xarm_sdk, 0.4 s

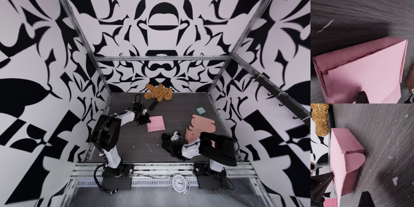R 236 -11 34, 82 28 -49, -41 -30 -86, 0. L 348 104 54, 14 -60 -79, 6 -79 61, 0. Camera -48 65 802, 62 -1 -78, -1 -100 0
right.set_servo_cartesian([236.0, -11.5, 33.7, -119.6, -7.6, -66.8])
right.set_gripper_position(0)
left.set_servo_cartesian([347.7, 104.4, 54.3, 142.0, -4.4, 7.7])
left.set_gripper_position(0)

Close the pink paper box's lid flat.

right.set_servo_cartesian([222.7, -19.7, 56.0, -130.8, -16.9, -43.1])
left.set_servo_cartesian([347.6, 109.2, 41.5, 144.1, -3.8, 8.0])
